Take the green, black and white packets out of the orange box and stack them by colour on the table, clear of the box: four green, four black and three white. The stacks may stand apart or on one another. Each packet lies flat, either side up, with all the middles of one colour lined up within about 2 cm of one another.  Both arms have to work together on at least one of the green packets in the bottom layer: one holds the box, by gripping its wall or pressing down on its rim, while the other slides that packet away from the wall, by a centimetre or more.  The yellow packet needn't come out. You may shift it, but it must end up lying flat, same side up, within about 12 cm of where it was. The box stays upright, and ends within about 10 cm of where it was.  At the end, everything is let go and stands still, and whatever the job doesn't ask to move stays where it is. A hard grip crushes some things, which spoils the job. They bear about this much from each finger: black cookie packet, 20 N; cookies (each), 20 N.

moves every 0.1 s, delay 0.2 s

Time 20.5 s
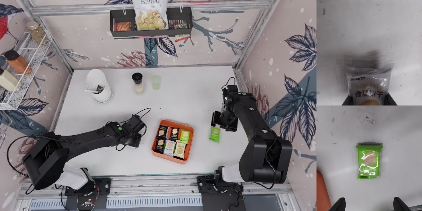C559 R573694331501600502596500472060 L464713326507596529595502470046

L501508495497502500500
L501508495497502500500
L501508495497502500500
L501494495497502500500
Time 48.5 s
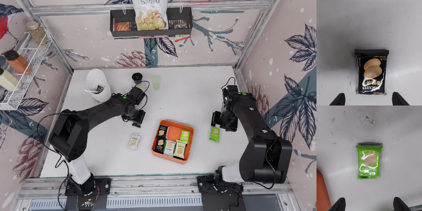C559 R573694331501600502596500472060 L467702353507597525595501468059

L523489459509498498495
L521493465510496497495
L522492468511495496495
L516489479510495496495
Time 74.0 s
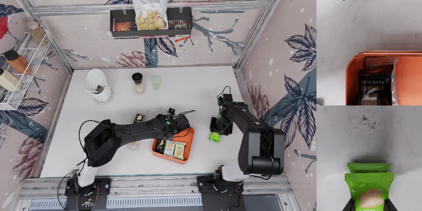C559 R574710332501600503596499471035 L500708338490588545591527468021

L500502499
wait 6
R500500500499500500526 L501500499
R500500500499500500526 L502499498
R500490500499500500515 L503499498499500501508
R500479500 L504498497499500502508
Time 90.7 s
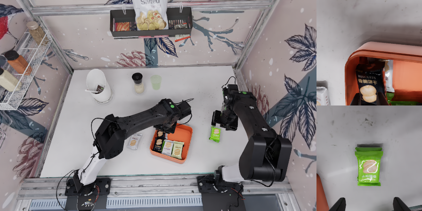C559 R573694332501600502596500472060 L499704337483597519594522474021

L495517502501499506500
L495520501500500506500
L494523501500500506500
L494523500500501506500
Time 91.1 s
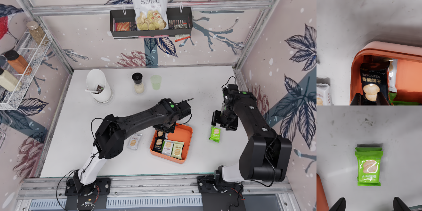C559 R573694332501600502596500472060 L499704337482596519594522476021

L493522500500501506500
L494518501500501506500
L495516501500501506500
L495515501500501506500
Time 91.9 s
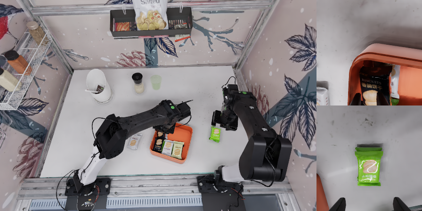C559 R573694332501600502596500472060 L498708338479596520594525476021

L498504499
L498504498
L498503498
L499502498
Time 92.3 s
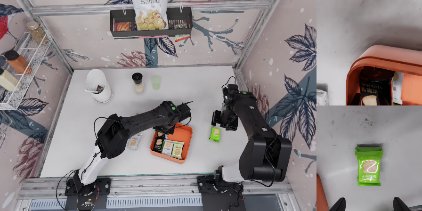C559 R573694332501600502596500472060 L498709338478595520593526476021

L499501498
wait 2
L500502499
L500503499
L500503499
L500503499
L502502501
L504501504499501500500
L504501504
L506500505500503500506
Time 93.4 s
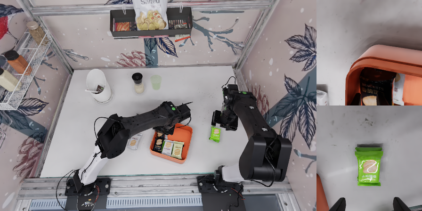C559 R573694332501600502596500472060 L497709338477595520593527475021

L507500506500503499506
L510500506500504498511
L511500506500504498508
L511500505501504497511
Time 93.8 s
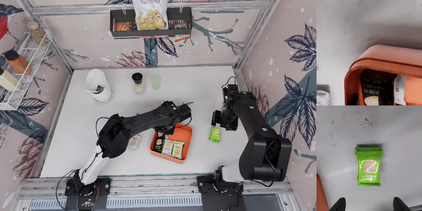C559 R573694332501600502596500472060 L498709338476595520591529472029

L511499504501504497507
L510499504501502497511
L508499505501501497508
L507499505
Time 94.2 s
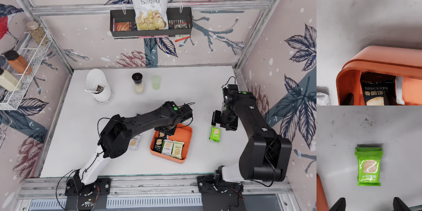C559 R573694332501600502596500472060 L499709338477595521590529468041

L505500505
L505500505
L505500505
L505500505
L505500504
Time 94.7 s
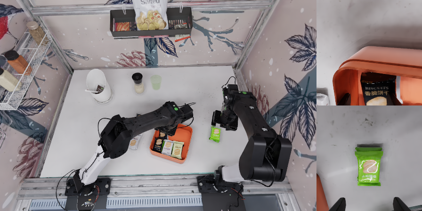C559 R573694332501600502596500472060 L500709338477595521590529467046

L505500503
L504500502
L504500502
L504500502
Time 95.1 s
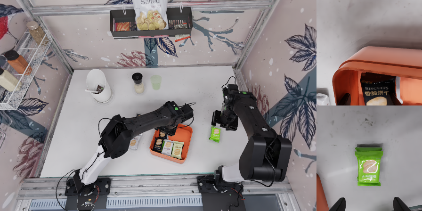C559 R573694332501600502596500472060 L500709338477595521590529467046

L504500502
L503500501
L503500501
hold
hold
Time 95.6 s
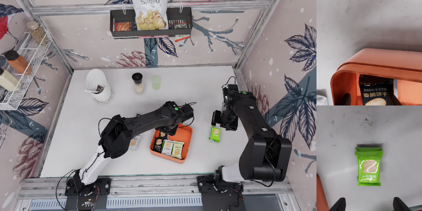C559 R573694332501600502596500472060 L501709339479595522590528467046

L498499499
L498499499
L498499499
L498499499
L498499499
L498499499
hold
L499495499
L499490499
L500491498499498498500
L500493496498496496500
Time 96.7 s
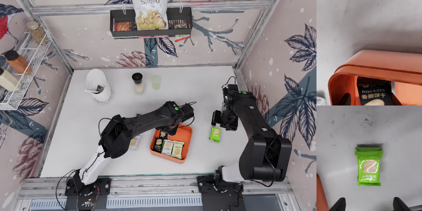C559 R573694332501600502596500472060 L502709339481596522591526467046

L500495496497494493509
L502496496498493491509
L497494496499494494505
L495487496500496496500
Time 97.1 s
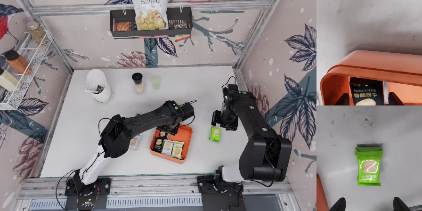C559 R573694332501600502596500472060 L504711338485597518593520470055

L496481498501498497500
L496479499502499498500
L495478499502499498500
L495478500502499498500
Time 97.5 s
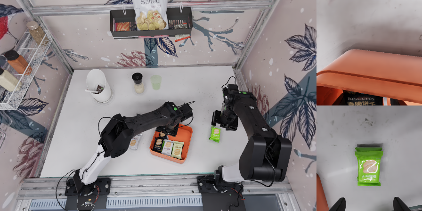C559 R573694332501600502596500472060 L504713337486598515594518472055

L495478500503499498500
L495478500503499498500
L495480500
L496487500
L495497499
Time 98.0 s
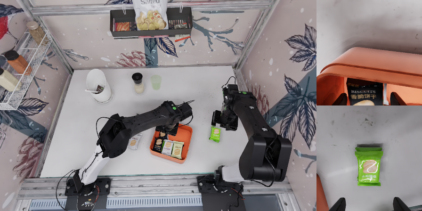C559 R573694332501600502596500472060 L504709337489598517595515474055

L495504499500500503500
L496505500500501503500
L498503501
L499503501
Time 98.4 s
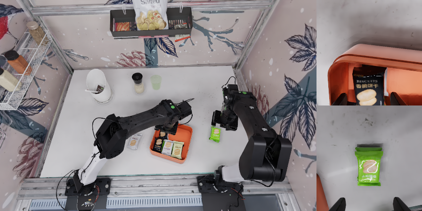C559 R573694332501600502596500472060 L503707337489598517595516474055

L500503501
L500503500
L500503500
L500503500
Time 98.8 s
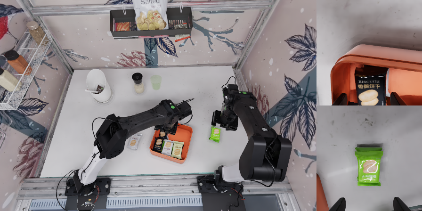C559 R573694332501600502596500472060 L503707337488598518595517474055

L500503500
L500503500
L501503500
L500503500
L500503500
L501503500
L500503500
L501502500
hold
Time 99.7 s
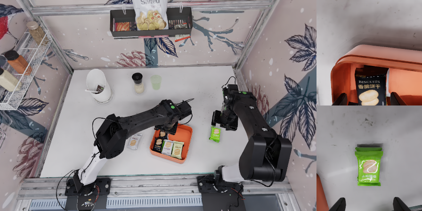C559 R573694332501600502596500472060 L503707337488598518595517473055

hold
hold
hold
hold
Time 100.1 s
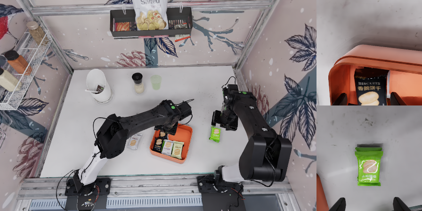C559 R573694332501600502596500472060 L503708337487598517595517473055

L501503500500498500500
L501507500
L502509500500498498500
L504510501500498496500
L503508501500498496500
L505505501500498494500
L506503502500498493500
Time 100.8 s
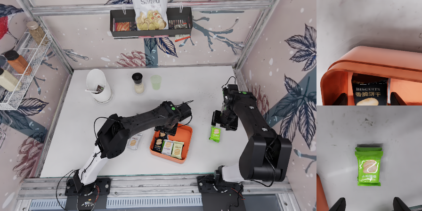C559 R573694332501600502596500472060 L503711337487598517595517473055

L505502500499498492500
L506498500499498491500
L504494499499499493500
L502489498499499495500
